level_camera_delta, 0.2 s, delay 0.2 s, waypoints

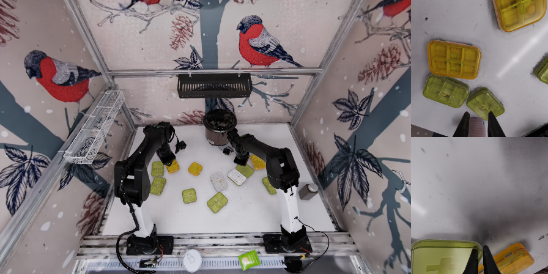R 218 865 538, 26 95 16, 44 -26 86, 4. L -206 764 470, 0 100 -2, 59 -1 -80, 19. Camera 887, -1 76 65, 100 1 0

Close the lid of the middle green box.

R495440505543499470496 L500499501501501499499
